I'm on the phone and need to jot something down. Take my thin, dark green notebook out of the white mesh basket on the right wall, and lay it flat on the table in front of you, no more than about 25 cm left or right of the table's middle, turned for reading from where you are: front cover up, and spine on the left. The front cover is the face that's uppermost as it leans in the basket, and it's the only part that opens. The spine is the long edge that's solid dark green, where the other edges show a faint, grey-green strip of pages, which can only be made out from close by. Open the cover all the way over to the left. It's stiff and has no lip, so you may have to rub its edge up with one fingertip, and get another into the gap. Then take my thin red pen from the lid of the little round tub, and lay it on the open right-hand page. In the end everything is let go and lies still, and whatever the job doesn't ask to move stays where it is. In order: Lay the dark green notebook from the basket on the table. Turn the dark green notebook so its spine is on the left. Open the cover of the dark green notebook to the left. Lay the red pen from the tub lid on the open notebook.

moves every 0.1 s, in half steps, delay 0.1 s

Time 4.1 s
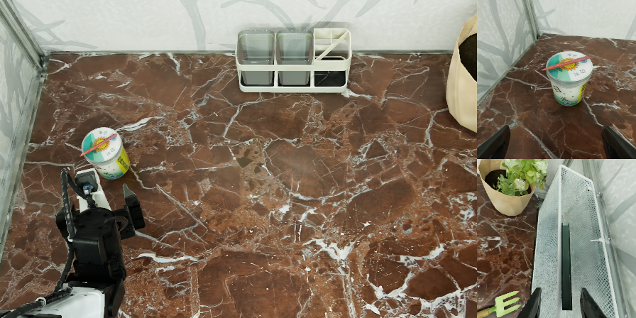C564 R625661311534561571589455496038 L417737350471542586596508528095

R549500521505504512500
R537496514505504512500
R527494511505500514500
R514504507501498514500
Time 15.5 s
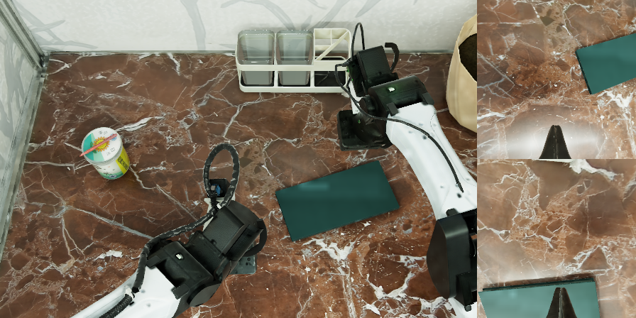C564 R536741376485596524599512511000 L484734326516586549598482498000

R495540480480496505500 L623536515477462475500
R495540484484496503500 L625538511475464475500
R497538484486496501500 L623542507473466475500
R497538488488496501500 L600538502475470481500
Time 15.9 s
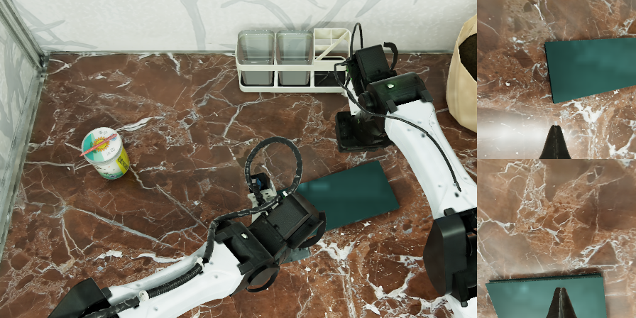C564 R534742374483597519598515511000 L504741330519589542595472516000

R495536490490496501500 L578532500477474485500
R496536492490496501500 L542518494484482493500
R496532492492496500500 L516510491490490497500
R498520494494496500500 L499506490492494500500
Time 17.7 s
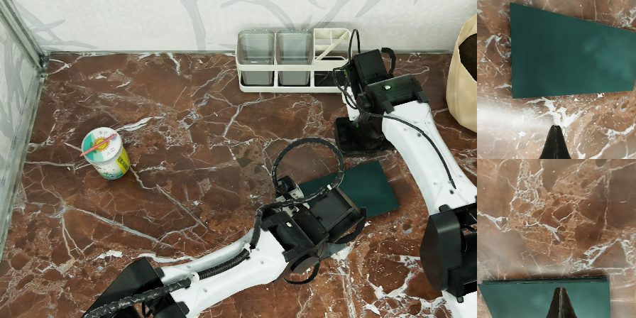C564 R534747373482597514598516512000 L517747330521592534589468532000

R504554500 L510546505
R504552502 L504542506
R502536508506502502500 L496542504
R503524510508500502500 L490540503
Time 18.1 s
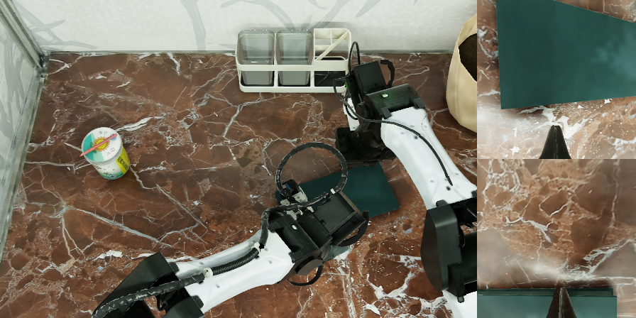C564 R535755371483598511598516512000 L519753331521591535589467532000

R506520506508500502500 L486536505
R512506501506500502500 L480528509
R520504497 L477520511
R525504489 L467514518502504500500
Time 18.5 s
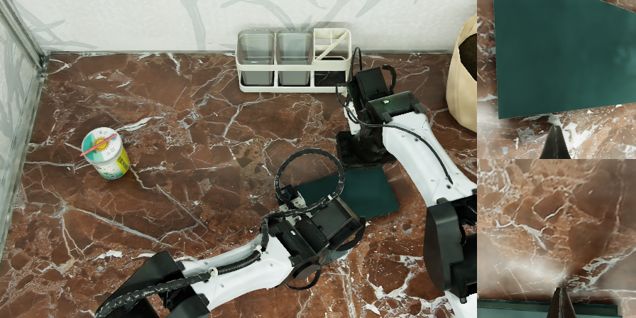C564 R535758371481597512598518512000 L518757330522591535589467531000

R531504482504502496500 L457510524500506500500
R538504470502506494500 L448506529500510500500
R544504461500508492500 L436508532498512502500
R545504451498508492500 L432508534498514504500
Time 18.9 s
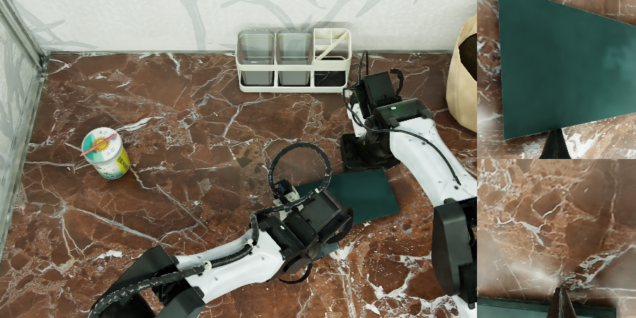C564 R536757371478596516597520513000 L516757333525591534589465529000

R539504446496508492500 L428508538498514506500
R531502440494508492500 L430506542498514506500
R525502439494508492500 L434508542498514506500
R518502435494508494500 L440506541498516506500
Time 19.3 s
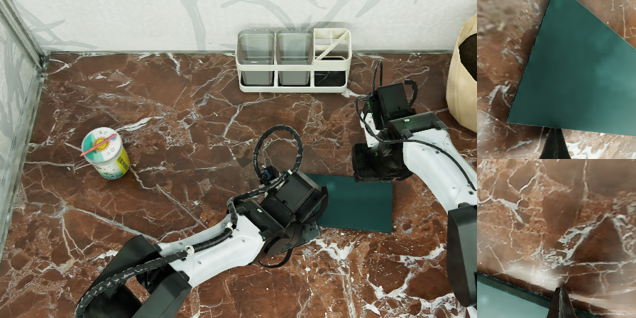C564 R542757365479596518598519510000 L509757340528591531590464524000

R514502431494508494500 L450506541498518506500
R510502429494510494500 L458506542498518506500
R506502430494510494500 L469506548498518504500
R498502428494510496500 L477506547498520502500
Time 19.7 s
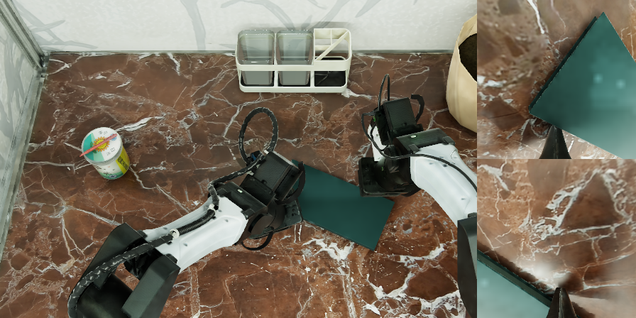C564 R544757358481596518598518506000 L502757346529592528592465519000

R490500426494508496500 L481506547496520502500
R482500425494508496500 L486506545496520502500
R476500427496508498500 L488506543496520502500
R472500429496508498500 L494508538496520500500
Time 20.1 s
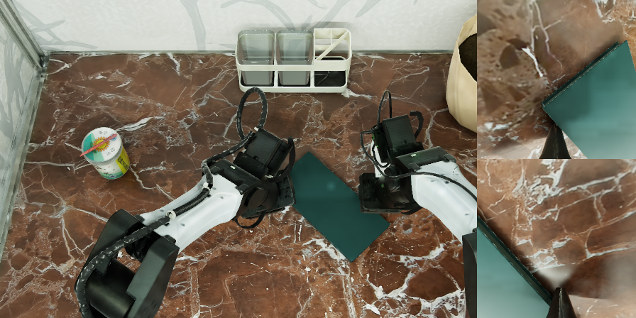C564 R544758350483597518599517503000 L500757355530592525593466513000

R468500432496508498500 L496508536496520500500
R464500434496508498500 L502508536496520500500
R462500434496508498500 L506508534494520500500
R458500436496508500500 L510508530494518500500
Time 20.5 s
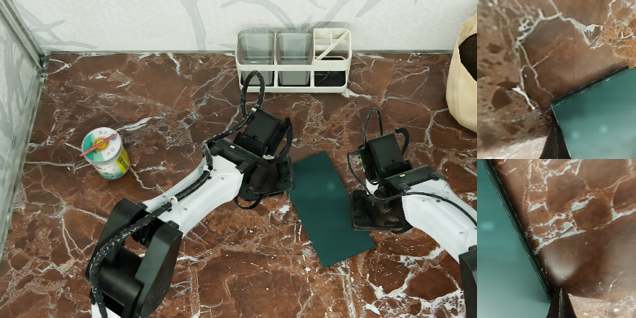C564 R539758342484597518599516500000 L501757362532592522594466506000

R457500440498510500500 L509508526494518500500
R459498448498510500500 L509508518494516500500
R463498456498508500500 L507508514492516500500
R472498464498508500500 L504510506492512500500
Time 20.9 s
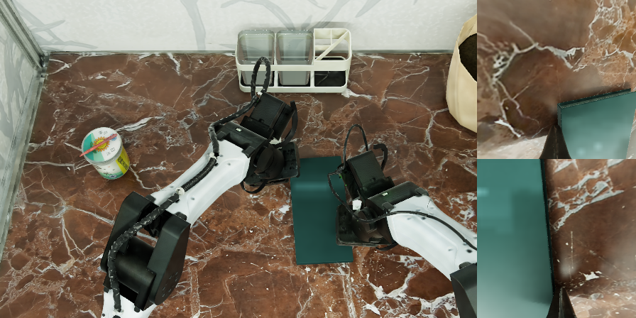C564 R533758335485597518599516497000 L504757368533593519594467500000

R480498469498506500500 L502510502494510498500
R493496474 L492506496494508498500
R499492476 L486502497496506498500
R509478481 L478486493496504498500
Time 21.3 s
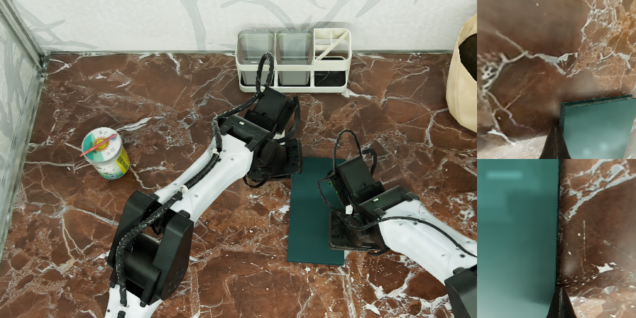C564 R531758334486597518599515495000 L505757368533593516594467497000

R517464485 L469470492
R524454507 L466460464498504494500
R524444531502502498500 L462452438497504488500
R521440561506502496500 L469446418501504482500
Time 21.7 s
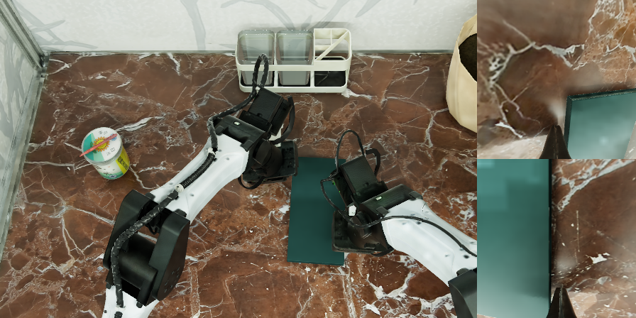C564 R532756333487598515599514494000 L502757365534593512594466497000

R518448569506500492500 L486442423507504474500
R519472553499500490500 L499440442510502469500
R524490535493500486500 L508442458512502469500
R525496519493500486500 L515448475513502473500
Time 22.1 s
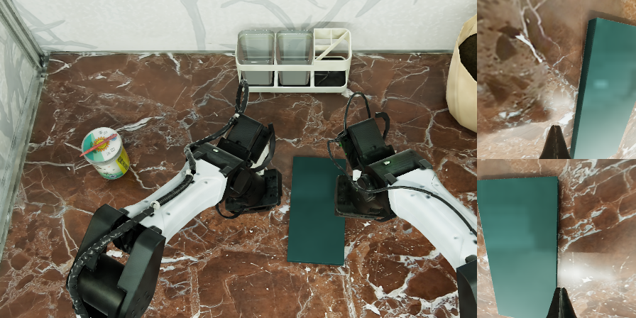C564 R533747346486597519599515493000 L497754349539592508592461497000

R521492515497500488500 L513456481511500477500
R516492507499498490500 L509462489509500481500
R512494505500500492500 L508464494509500485500
R510496503500500494500 L508464498507500488500
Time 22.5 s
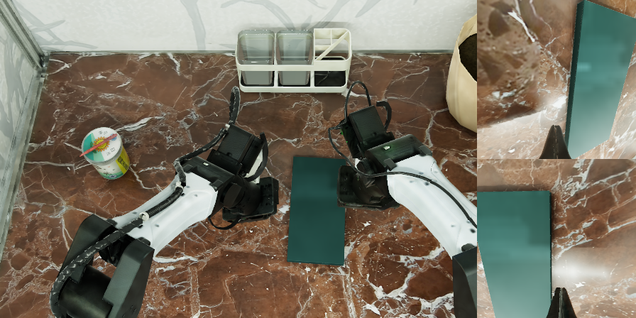C564 R535747349489598517599512493000 L497752346545589509589455497000

R510498501 L506466502507500490500
R510498499 L506468500507500490500
R508498500 L504470500508500492500
R506498502 L504470500508500492500
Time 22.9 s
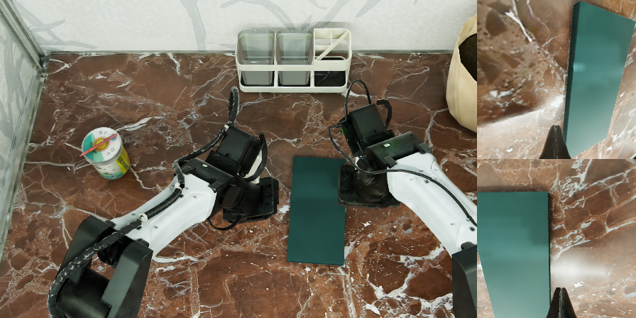C564 R536747349490598516599511493000 L497751346547588510588453497000

R506498502 L504472502506502494500
R504498500 L504482504504502494500
L500496500
hold
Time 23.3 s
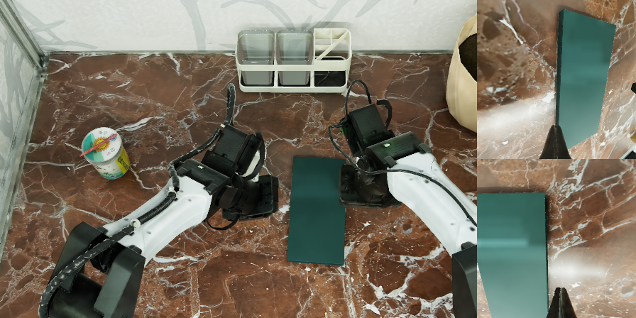C564 R536747349491598517599510493000 L498747346550586513587450495000

L498504498
hold
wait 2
R502514492500504500500 L502514496
R503532486500508502500 L506526494500504502500
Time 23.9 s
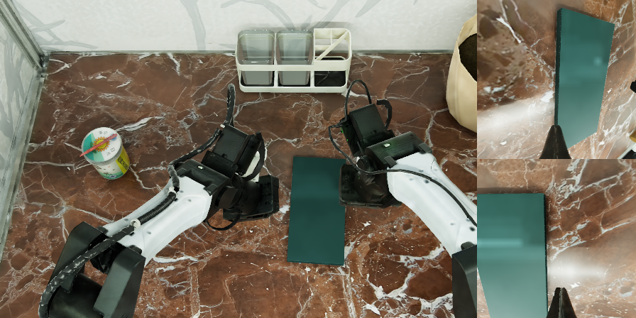C564 R537747349492598517599509493000 L498747346550585512586450495000

R499546486502508502500 L510538491
R494546496504506502500 L510544493500506504500
R487530511508506504500 L512550493498506504500
R485524515510504503500 L512556493498504504500
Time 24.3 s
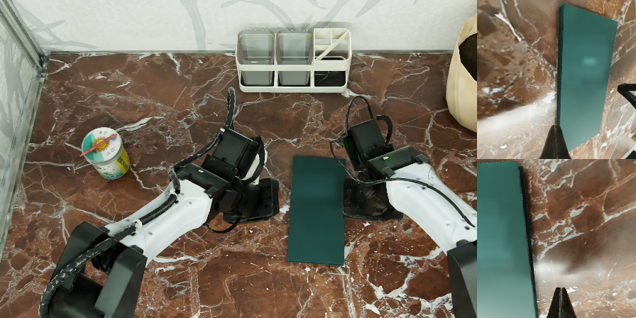C564 R538754345494599513599508491000 L498749345551585513586450494000

R484526507506504504500 L508564494496504504500
R484526501 L506564494496502504500
R484522499 L506552496
R482522499 L504540496
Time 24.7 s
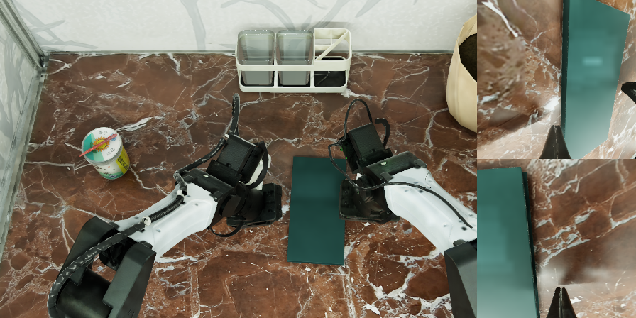C564 R537756346492598517599510490000 L500754345551585512586450493000

R480524493 L504530496
R475526487 L502530496
R467524484 L502530494496502504500
R459520480 L502530492496502506500
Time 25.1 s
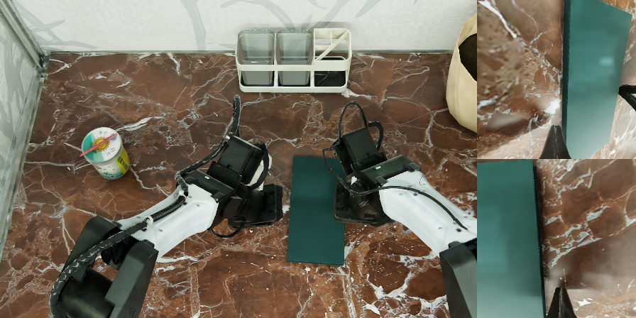C564 R534757345492598518599510490000 L500755345551585513586449492000

R457516482 L500528492496502506500
R461516484 L500518496
R463514490 L498508500
R464514494 L498508500
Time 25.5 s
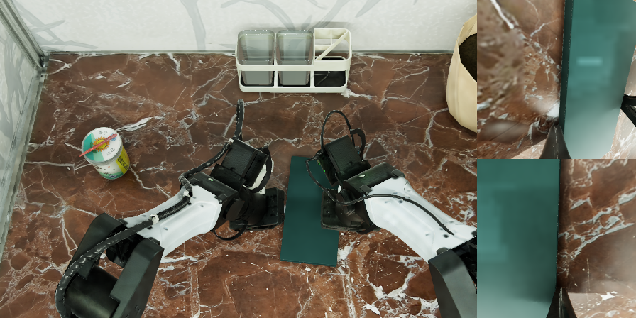C564 R529757343493598518599509490000 L501757344551586511586450492000

R464504498 L498508500
R462494500 L498508500
R462482504498500506500 L498506500
R460472506498498508500 L498506500
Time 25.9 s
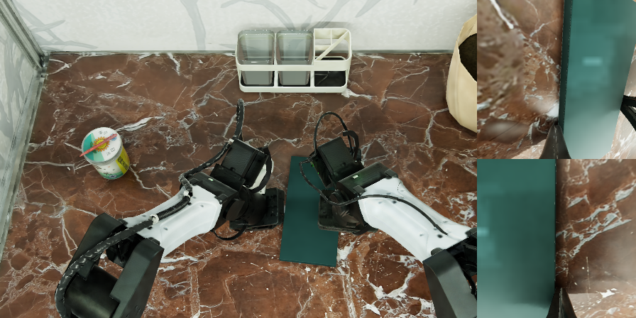C564 R529757342497598518599505488000 L501757344551586511586450492000

R460466508501498512500 L498506500
R458462508503498516500 L498506500
R459460510503498522500 L498506500
R457450510506498528500 L498506500
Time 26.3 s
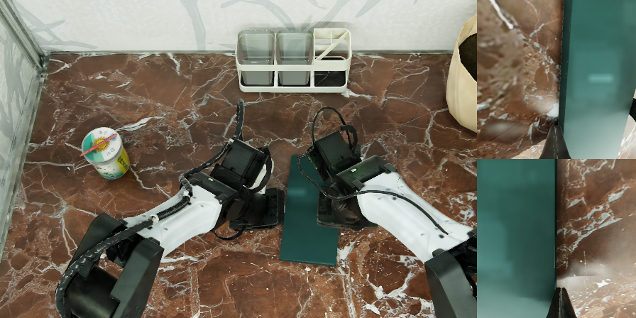C564 R529754342498599516599504488000 L501757344551586511586450492000

R451438511506498538500 L498506500
R447428513509498546500 L498506500
R439422513511498553500 L498506500
R435426512511496557500 L498506500
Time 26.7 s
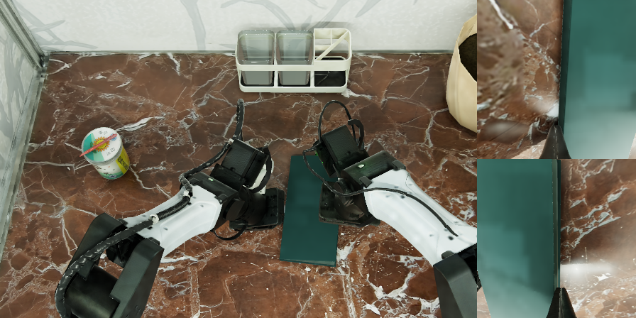C564 R528751343493599516599509487000 L500757344550586511586450492000

R427434512511496559500 L484478505
R421440512511496559500 L470450510498498506500
R425448512509496550500 L455416513499498510500
R435450512508498542500 L443384517501498512500
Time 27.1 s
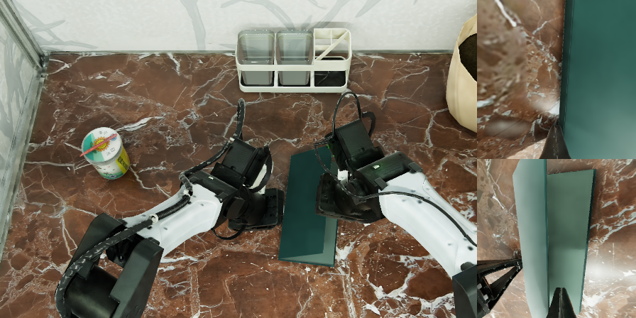C564 R521743343469593519594533488000 L499757344548587509588453492000

R441452511508500534500 L431348522507498514500
R445452511508500532500 L423324516509498514500
R436456510508500528500 L412328511509504518500
R430458510508498528500 L400344504505508522500
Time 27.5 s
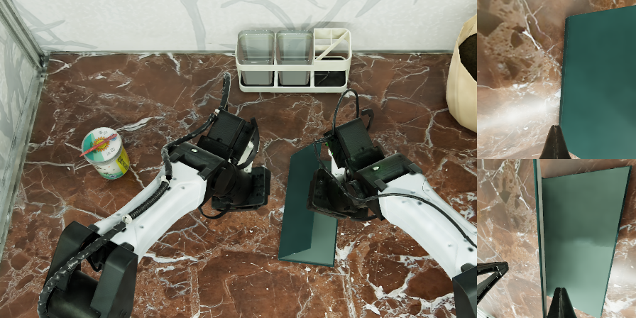C564 R515741344458589520589544488000 L492740348541590511591459491000

R422460510509498526500 L380388505503520526500
R419462515509500526500 L368420503504528528500
R419470521507500522500 L362454506504538528500
R419480523507500518500 L366476509504544528500
